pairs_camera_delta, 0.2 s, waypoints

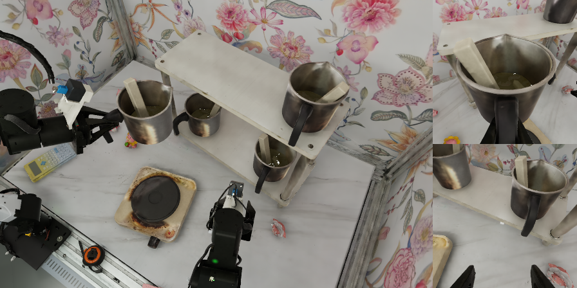R 53 151 719, 21 -43 88, 97 18 -15, 54. L -236 -53 634, 80 -22 56, 53 71 -47, 18. Camera 880, 0 -55 -84

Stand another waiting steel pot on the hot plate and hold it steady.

R: position x=+22 y=-17 z=+9 rotation rx=+5.8 ry=+4.0 rz=+4.3 grip=+1 | L: position x=+1 y=-44 z=-38 rotation rx=+1.5 ry=+0.8 rz=-3.3 grip=-18
